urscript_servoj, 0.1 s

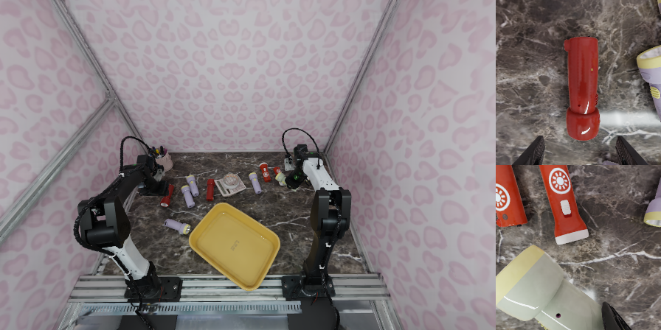R joints 0 111 95 -62 -5 -45, 419 -290 113, 17 8 -98, 71 -70 6, 37. L joints 8 105 81 -54 1 10, 383 359 91, 19 0 -98, -2 -100 -1, 62. Camera -98 -65 898, 63 -1 -77, -1 -100 0
servoj([-0.0058, 1.9444, 1.6569, -1.0885, -0.0799, -0.7854]) # right
rq_move(154) # right
servoj([0.1368, 1.8273, 1.4079, -0.9425, 0.0228, 0.1763]) # left
rq_move(86) # left

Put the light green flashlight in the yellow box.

servoj([0.0242, 1.8315, 1.5587, -1.0758, -0.0977, -0.9454]) # right
rq_move(255) # right
servoj([0.1410, 1.8327, 1.4185, -0.9610, 0.0234, 0.1793]) # left
